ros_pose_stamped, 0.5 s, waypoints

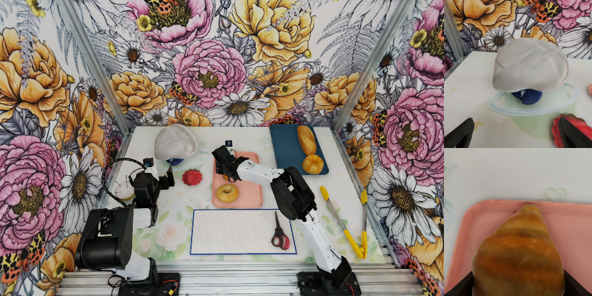R 492 23 25, 68 1 -73, 2 -100 1, 77. L 399 319 120, 96 1 -27, 3 -100 6, 93. Camera -131 53 886, 65 0 -76, 0 -100 -1
right_pose: {position: {x: 0.4918, y: 0.0233, z: 0.0251}, orientation: {x: 0.931, y: 0.010, z: 0.365, w: 0.000}}
right_gripper: {position: 0.0766}
left_pose: {position: {x: 0.3986, y: 0.3193, z: 0.1200}, orientation: {x: 0.796, y: 0.029, z: 0.604, w: 0.016}}
left_gripper: {position: 0.0929}

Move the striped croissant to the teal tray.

right_pose: {position: {x: 0.4923, y: 0.0256, z: 0.0269}, orientation: {x: 0.930, y: 0.010, z: 0.367, w: -0.005}}
right_gripper: {position: 0.0715}
left_pose: {position: {x: 0.3986, y: 0.3192, z: 0.1201}, orientation: {x: 0.796, y: 0.028, z: 0.604, w: 0.017}}
left_gripper: {position: 0.0930}
